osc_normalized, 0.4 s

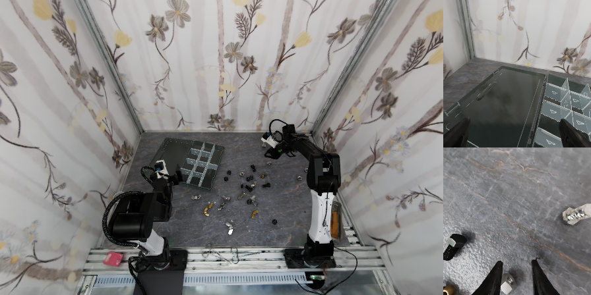R 523 -214 60, 31 44 -84, 75 -66 -8, 29. L 377 323 132, 98 10 -16, 12 -98 12, 93. Camera -125 80 907, 63 -2 -77, -1 -100 2

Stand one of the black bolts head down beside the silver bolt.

[-0.271, 0.045, 0.011, -0.306, 0.172, 0.301, 0.31, 0.000, 0.000, 0.000, 0.000, 0.000, 0.000, -1.00]
